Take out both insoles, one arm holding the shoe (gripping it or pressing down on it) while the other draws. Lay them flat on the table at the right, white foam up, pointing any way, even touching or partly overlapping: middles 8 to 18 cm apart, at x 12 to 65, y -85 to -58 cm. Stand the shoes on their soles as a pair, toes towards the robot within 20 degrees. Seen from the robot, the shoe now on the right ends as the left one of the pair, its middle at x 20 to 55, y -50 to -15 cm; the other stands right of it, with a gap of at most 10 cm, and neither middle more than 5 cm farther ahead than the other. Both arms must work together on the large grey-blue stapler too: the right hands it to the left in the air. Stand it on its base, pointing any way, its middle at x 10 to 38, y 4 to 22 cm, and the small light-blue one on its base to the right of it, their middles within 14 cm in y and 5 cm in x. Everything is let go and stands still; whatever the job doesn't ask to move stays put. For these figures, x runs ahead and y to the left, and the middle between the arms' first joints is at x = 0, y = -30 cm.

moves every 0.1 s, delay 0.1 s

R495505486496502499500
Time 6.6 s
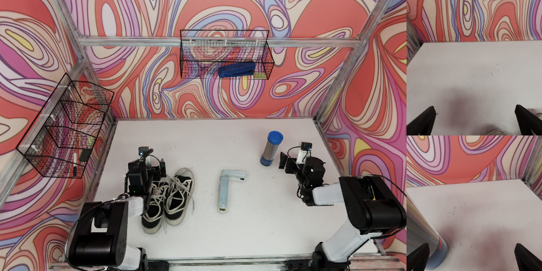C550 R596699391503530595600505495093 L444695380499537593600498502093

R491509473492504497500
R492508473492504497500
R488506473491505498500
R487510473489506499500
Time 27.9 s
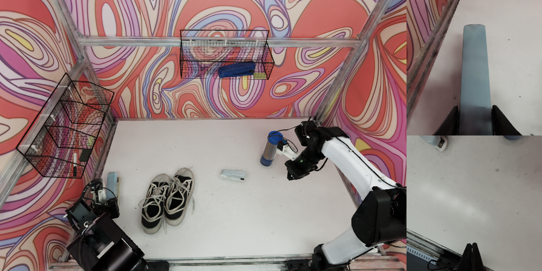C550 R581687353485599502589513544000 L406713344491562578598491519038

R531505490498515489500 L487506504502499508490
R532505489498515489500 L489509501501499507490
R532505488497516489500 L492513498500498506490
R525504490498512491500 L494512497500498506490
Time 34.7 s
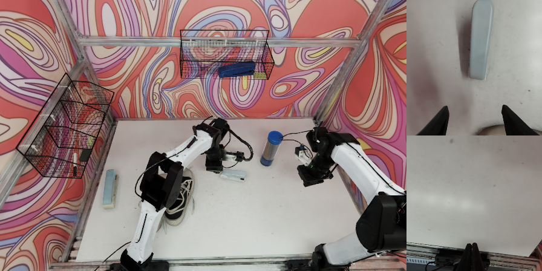C550 R595689348500600500598500520000 L516704378522597508489511401062

L510503487496504504500
L509502488496503504500
L507502488496503504500
L508502489497503504500
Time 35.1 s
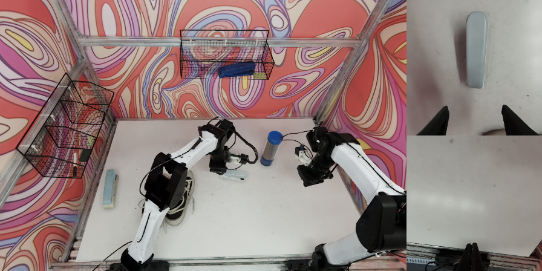C550 R595689348500600500598500520000 L520705377520598508485511402062

L507503489497502504500
L504502490496502503500
L501501491496501502500
L499501493496500502500
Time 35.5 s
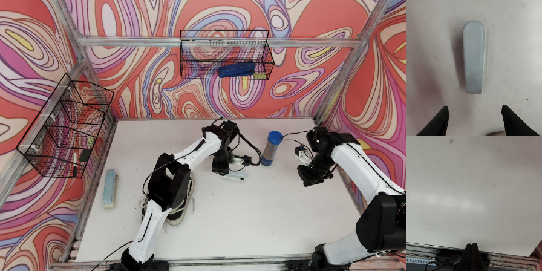C550 R595689348500600500598500520000 L522705376519598508483511402062

L499501492496500502500
L499501492496500502500
L499501493497500502500
L500501495
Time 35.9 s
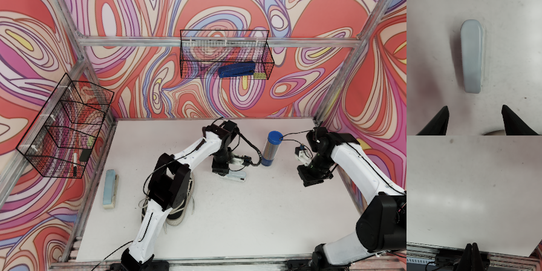C550 R595689348500600500598500520000 L521705376518598506483509402062

L501501496
L501500498
hold
hold
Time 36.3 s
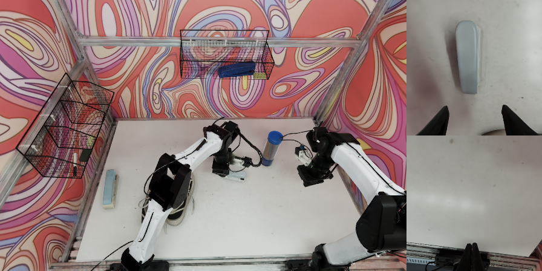C550 R595689348500600500598500520000 L522705375517598505482508402062

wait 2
L512498500503500502500
L524497498505500504500
L536497495508500506500
L539499492510499509500
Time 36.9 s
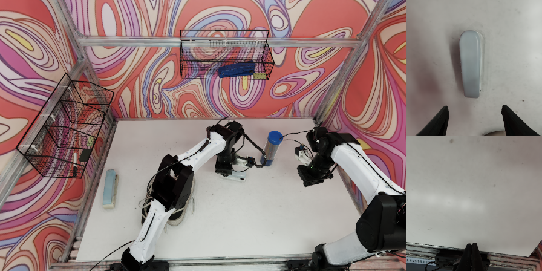C550 R595689348500600500598500520000 L529704374515598509480512403062

L531507493509497510500
L521513497508496510500
L507526503505495509500
L499534509502495508500
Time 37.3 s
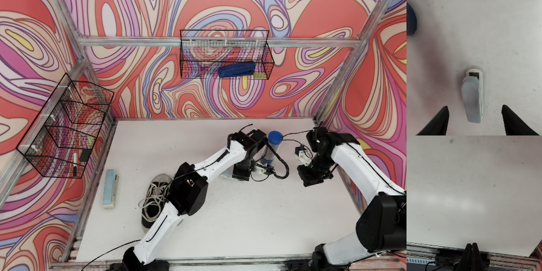C550 R595689348500600500598500520000 L541706370509598516477518404062

L495535513502496506500
L497531514502497503500
L498517512502497501500
L497509510502498500500
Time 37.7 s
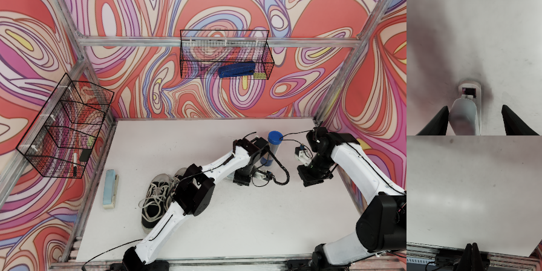C550 R595689348500600500598500520000 L541717371503599516477516404062

L496505508
L496503508
L496504507
L496503507
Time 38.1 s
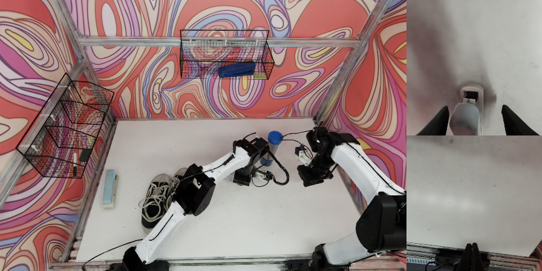C550 R595689348500600500598500520000 L541717372503599516478517404062

L496504506501498500460
L497504503501499500460
L498504500500499500460
L498502498499500501473
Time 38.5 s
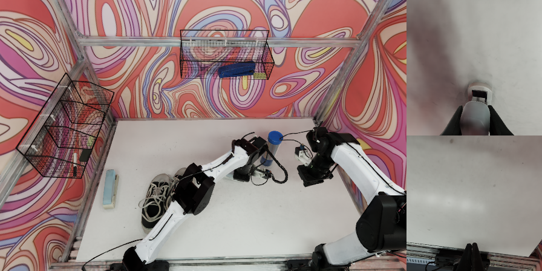C550 R595689348500600500598500520000 L541718374503598519479519404027

L498501497499500501474
L498501497499500501474
L498491497500500500490
L498481497
L498471497501500498490
L499461499502500497490
L500463499502500497490
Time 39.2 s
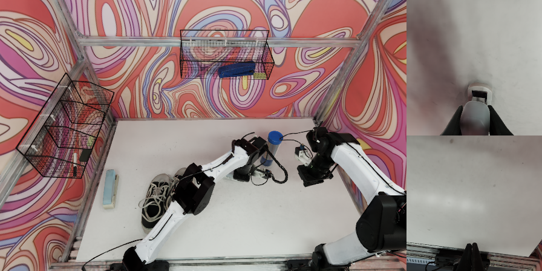C550 R595689348500600500598500520000 L540718374503598519479519404027

L501464500503500497490
L502467501503500496490
L503469502504500496490
L505468503504500495490
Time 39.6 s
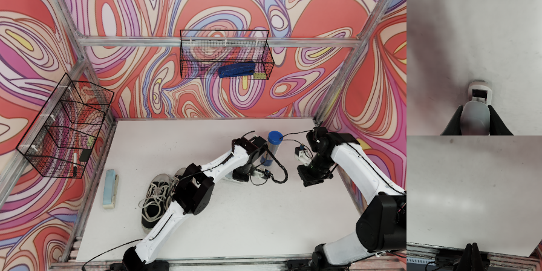C550 R595689348500600500598500520000 L539716373500599516479516404027

L505468504505500495490
L506469504505500495490
L504475503504500496490
L503485502502500497490
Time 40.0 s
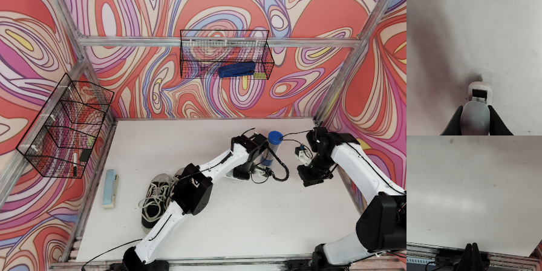C550 R595689348500600500598500520000 L540711373503598519480519404027

L502497500
L500506499
L500508499
L500507500
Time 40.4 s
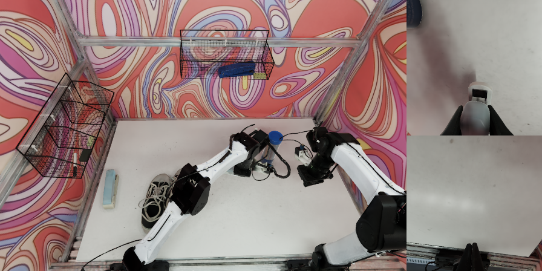C550 R595689348500600500598500520000 L540707374505598521480522404027

L500507500
L501507500
L501507500
L500507500
L500509499
L499509499
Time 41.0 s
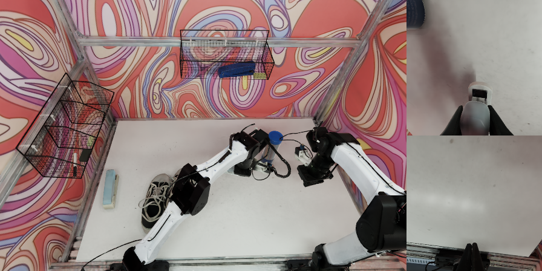C550 R595689348500600500598500520000 L540706374506598521480522404027

L499509499
L500507499
L500504499
L500502499
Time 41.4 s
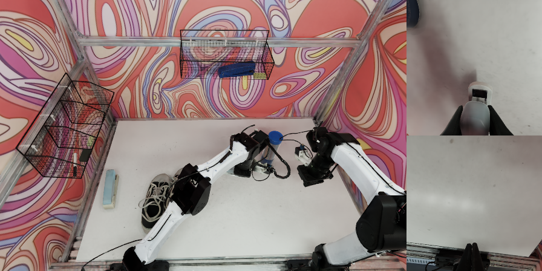C550 R595689348500600500598500520000 L540708374504598520480521404027

hold
hold
L486497505500496501490
L473493510499492502490
L465489514499489502490
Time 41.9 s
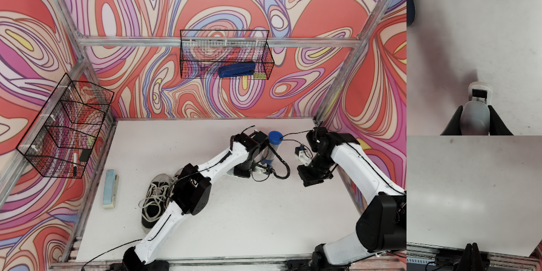C550 R595689348500600500598500520000 L538711374502598518482518403027

L459478518500487501490
L456472516501486501490
L454467512502486501490
L464465508503489500490
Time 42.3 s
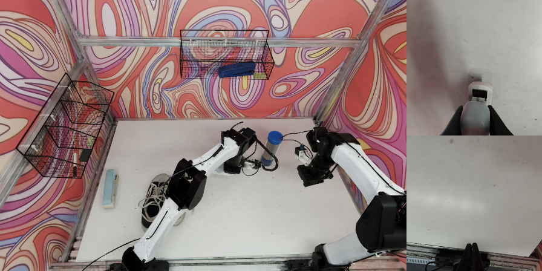C550 R595689348500600500598500520000 L525712380497599515495515401027

L464465507503489500490
L461467508503488500490
L455469508502486502490
L460471507502488502490
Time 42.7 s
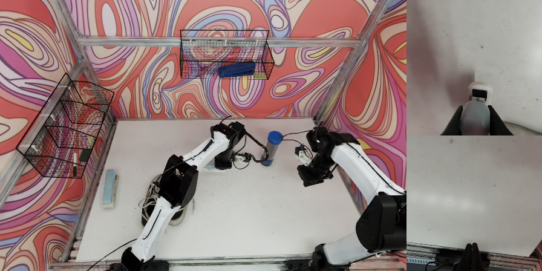C550 R595689348500600500598500520000 L517708382495599514505514401027

L459470507503488502490
L457471503503487502490
L453470502503486502490
L459470503504488501490
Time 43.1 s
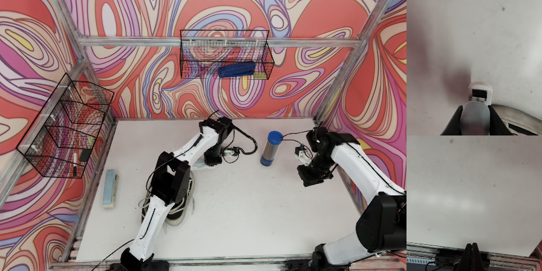C550 R595689348500600500598500520000 L505705384492599512518513402027

L458471504505487501490
L457473502505487501490
L454474503505486501490
L461475504506488501490
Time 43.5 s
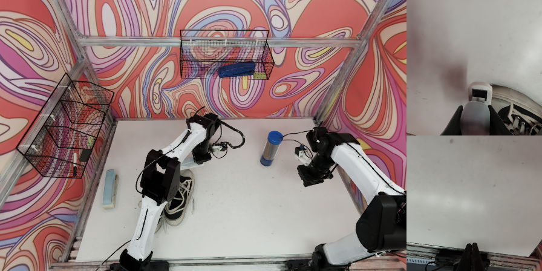C550 R595689348500600500598500520000 L492703385489599510531512406027

L460476505507487501490
L459478503507486501490
L454479502507485501490
L460478503507487501490
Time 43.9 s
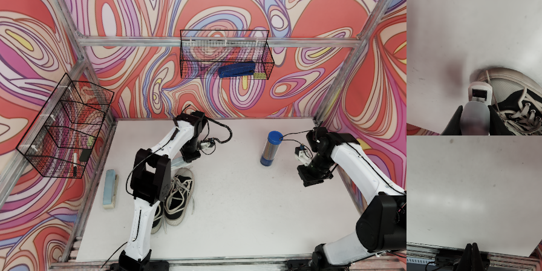C550 R595689348500600500598500520000 L478701385487599508545513412027

L459480502508487501490
L460482501508486501490
L455485498508485500490
L463483500508487501490
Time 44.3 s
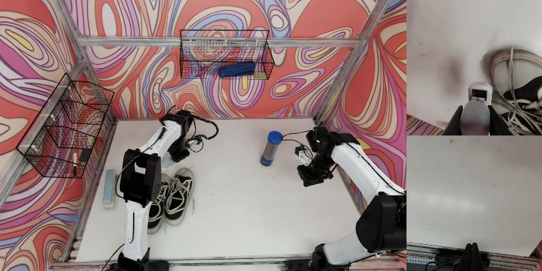C550 R595689348500600500598500520000 L466701385486599508558515420027

L462485499508486501490
L462487498508486501490
L457491493507484501490
L465489495506487501490
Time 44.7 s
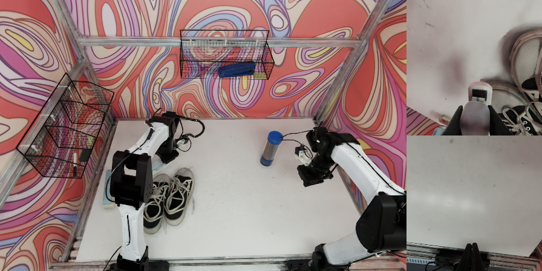C550 R595689348500600500598500520000 L456702383485598508568517428027

L464490494506487501490
L465492492507486501490
L460495486506484501490
L468491491506488501490
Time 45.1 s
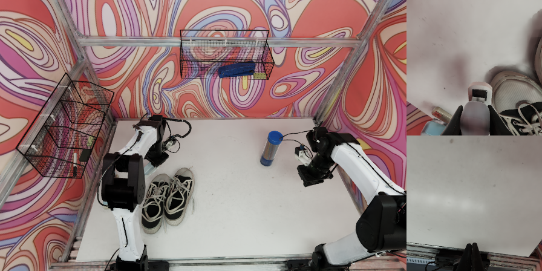C550 R595689348500600500598500520000 L443705379484599506579516441027

L469492491506487501490
L469495489506487501490
L472496486505488501490
L471497484504487501490
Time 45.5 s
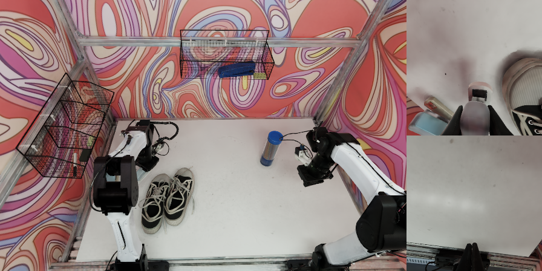C550 R595689348500600500598500520000 L434708374483599504586516452027

L471496484504486501490
L475499485505488501490
L478502486504489501490
L486507492505493502490
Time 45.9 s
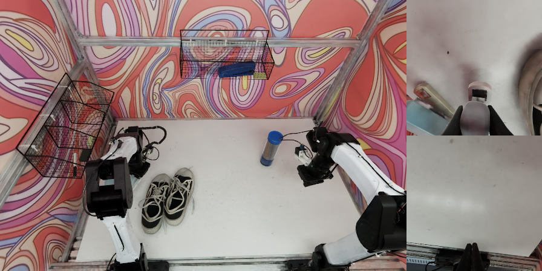C550 R595689348500600500598500520000 L426711369483599501591516463027

L492511498505496502490
L496510502505498502490
L496508504505498502490
L496503505504499502490
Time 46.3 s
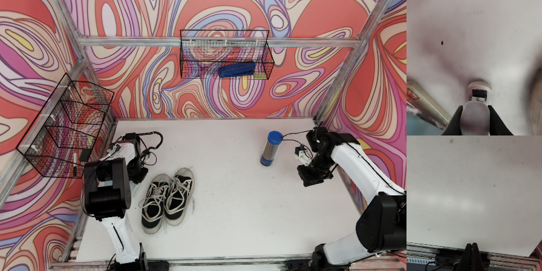C550 R595689348500600500598500520000 L425717367483599502593517467027

L496501503503499502490
L496499501
L497499499
L497499498500499501527
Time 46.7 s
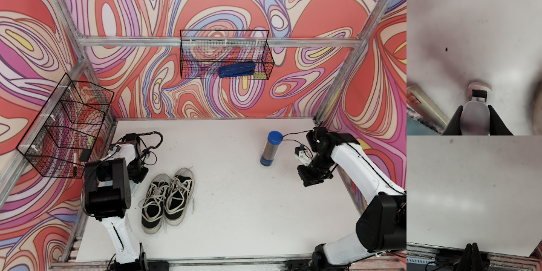C550 R595689348500600500598500520000 L425718368483598505593518468027

L497499497500499501527
L497498498500500501523
L497498498
L498497499
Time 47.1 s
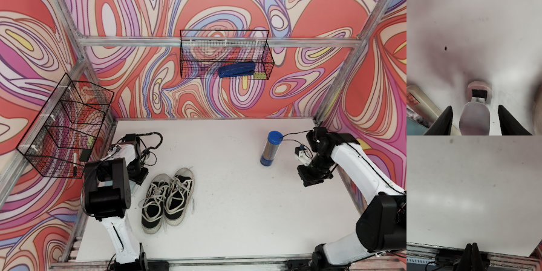C550 R595689348500600500598500520000 L424718367483598504593518468053

L498497499
L502484499
L505469499
L509453498
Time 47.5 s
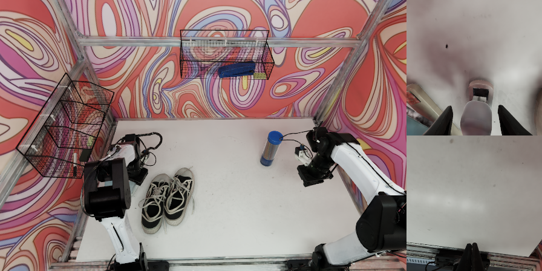C550 R595689348500600500598500520000 L424717367482598504593518468053

L513441498502499500500
L521444487501496498500
L529453473499493495500
L533469461496490493500
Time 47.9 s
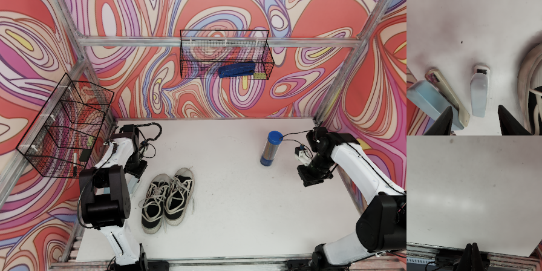C550 R595689348500600500598500520000 L428700366482598508594520472053

L534480458496488491500
L533489457496487490500
L533496455495487489540
L532498458495487489540
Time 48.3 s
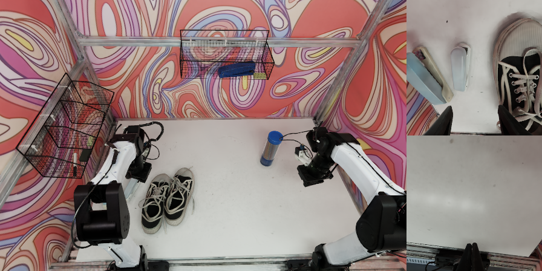C550 R595689348500600500598500520000 L435695356486599505597515480062

L530498464496488490522
L526499471497490491500
L522499476497491492500
L519500479497493493500
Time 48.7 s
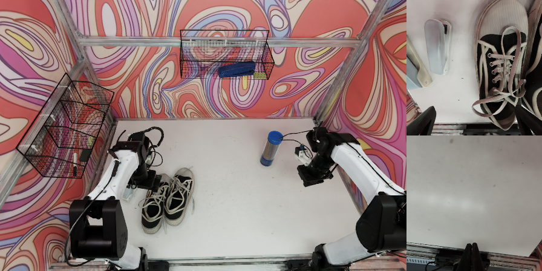C550 R595689348500600500598500520000 L442694346492600502599508490093

L517500481497494494500
L515500483497495494500
L513500485497496495500
L512500487497497495500
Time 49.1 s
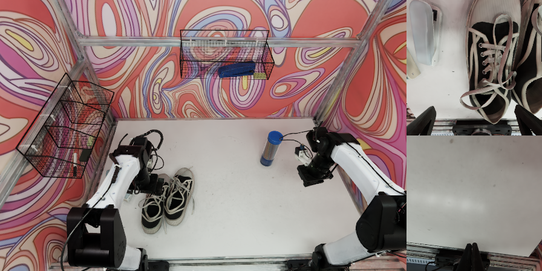C550 R595689348500600500598500520000 L445694341496600501600504497093

L513500487497498496500
L513500487498498496500
L512500487498498496500
L509499490498498496500
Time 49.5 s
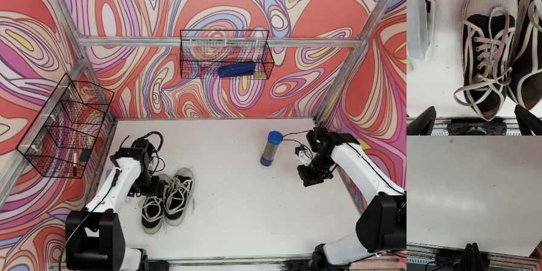C550 R595689348500600500598500520000 L447694339497600501600503499093

L507499493498499497500
L507500494498500497500
L506500495498500497500
L506500495498500497500
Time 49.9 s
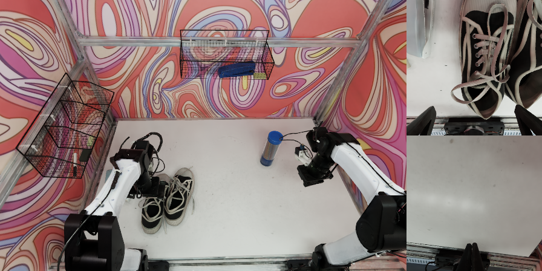C550 R595689348500600500598500520000 L448694338498600501600502501093

L506499495498500498500
L505499496
L504499497
L502499498
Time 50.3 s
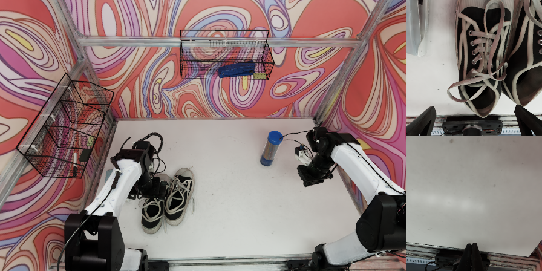C550 R595689348500600500598500520000 L449694337500600499600500501093

hold
hold
hold
hold
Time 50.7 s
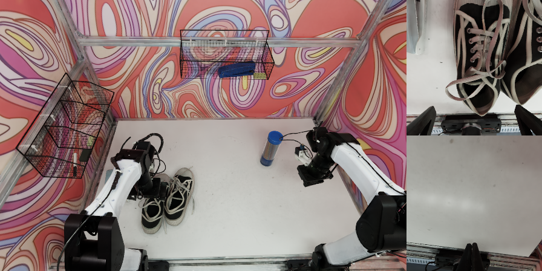C550 R595689348500600500598500520000 L449694337500600499600500501093

L500512503
L500525504
L500537505500501500500
L500542507
L500539511
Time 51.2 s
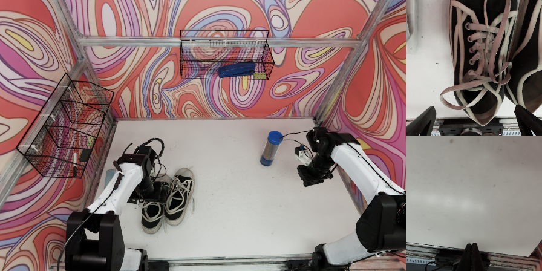C550 R595689348500600500598500520000 L449701335500600497600500501093

L500534512503501500500
L500522512503501499500
L500513511503501499500
L501508509
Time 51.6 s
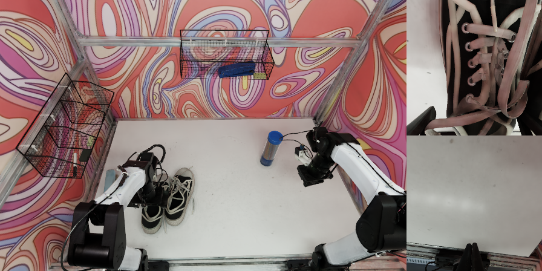C550 R595689348500600500598500520000 L449709336499600497600501501093

L501507506
L501507505
L501507504
L502506503
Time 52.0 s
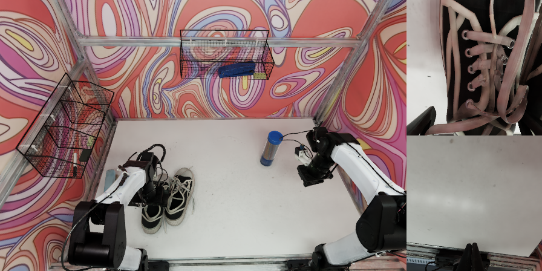C550 R595689348500600500598500520000 L449710337499600498600501500093

L502504501
L501502500500501499460
L501501500500500500460
L498500499499500502460
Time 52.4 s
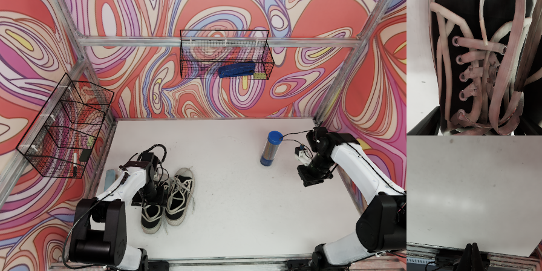C550 R595689348500600500598500520000 L450711338502600499600498499078

L497500499499500502460
L496500499499500502460
L497487500
L498474500500500502490
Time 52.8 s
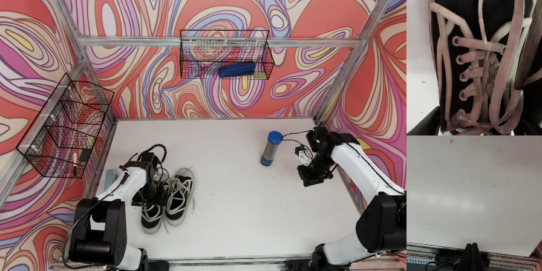C550 R595689348500600500598500520000 L450711338502600498600498499078

L498458502502500501490
L498445503504500501490
L498436503505500501490
L498433500505500501490
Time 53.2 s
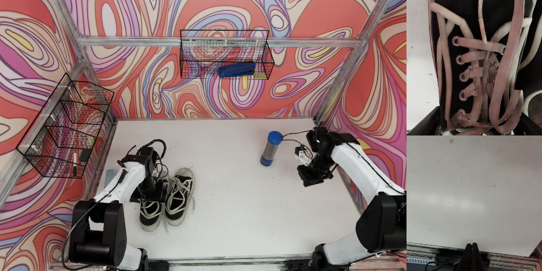C550 R595689348500600500598500520000 L450703339502600497600498499078

L498438496504500501490
L497444492
L497460491
L497472491
